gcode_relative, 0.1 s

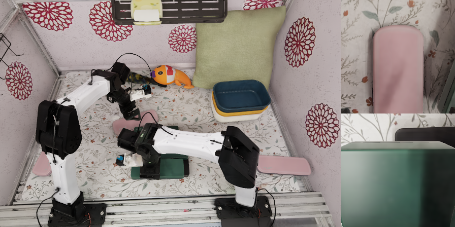R 135 33 89, -1 6 -100, 100 -3 -1, 69. L 403 104 100, 10 -35 -93, -95 -31 2, 92. Camera -139 -30 838, 57 -2 -82, -4 -100 0

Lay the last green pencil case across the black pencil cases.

T1 G91 G1 X0.0 Y0.9 Z-0.9 A0.1 B-0.1 C0.2 S28.1
T2 G91 G1 X0.0 Y0.3 Z-0.2 A0.0 B0.0 C0.0 S93.2
